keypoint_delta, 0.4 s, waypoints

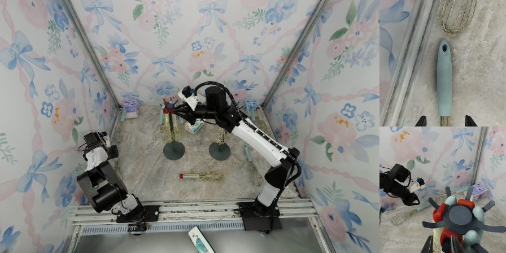R -42 508 467, -92 27 28, 31 5 95, 17. L -421 821 415, -15 88 45, 95 -1 33, 40. Camera 913, 2 80 60, 100 -3 0

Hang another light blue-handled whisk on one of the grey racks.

R511481490497491497500490505 L493530516495499502504499505
